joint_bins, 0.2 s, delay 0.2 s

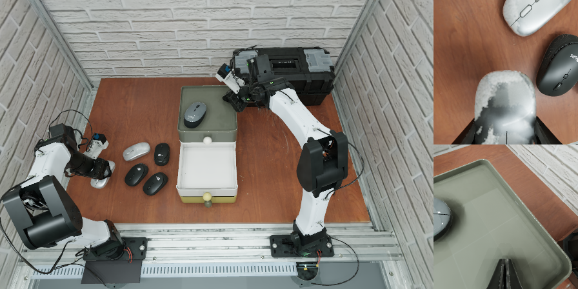R joints 20 108 98 -38 -26 -29, 455 -71 222, 43 62 -65, 84 -55 3, 0. L joints 25 83 54 -56 11 37, 244 379 81, 16 -13 -98, -25 -96 9, 55. Camera -141 -39 908, 51 1 -86, -1 -100 -2

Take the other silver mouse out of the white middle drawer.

128 128 128 128 128 129 0 129 132 124 135 129 129 142
